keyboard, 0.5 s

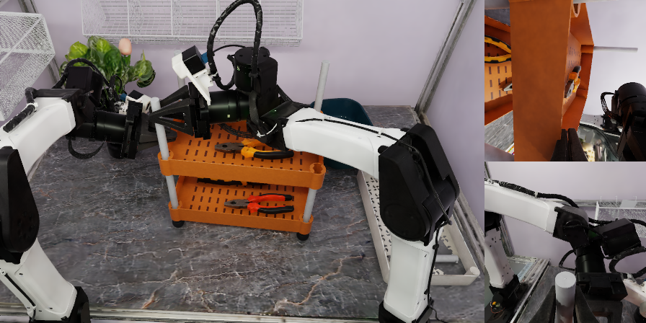R -147 425 527, -99 0 -17, -17 3 98, 15. L -144 521 573, 94 31 13, 31 -95 4, 0. Camera 768, 0 72 69, 100 -1 0

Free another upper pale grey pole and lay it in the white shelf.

R> r2 w1 i1 x15
